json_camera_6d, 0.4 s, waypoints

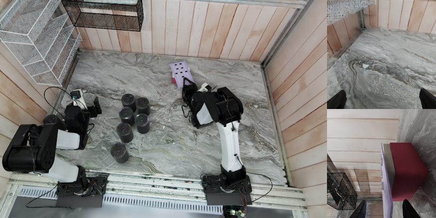R 114 -140 1014, -26 -81 52, 1 54 84, 45. L -365 -40 911, -14 -70 70, 99 -15 5, 93. Camera 871, 1 -49 -87
{"right": {"position": [0.114, -0.140, 1.014], "rotation": [0.966, -0.220, 0.133, 0.007, 0.538, 0.843], "gripper": 0.045}, "left": {"position": [-0.365, -0.040, 0.911], "rotation": [-0.069, -0.703, -0.708, 0.988, -0.148, 0.050], "gripper": 0.093}}

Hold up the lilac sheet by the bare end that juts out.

{"right": {"position": [0.115, -0.140, 1.014], "rotation": [0.964, -0.228, 0.134, 0.009, 0.535, 0.845], "gripper": 0.000}, "left": {"position": [-0.365, -0.041, 0.911], "rotation": [-0.069, -0.703, -0.708, 0.988, -0.148, 0.050], "gripper": 0.093}}
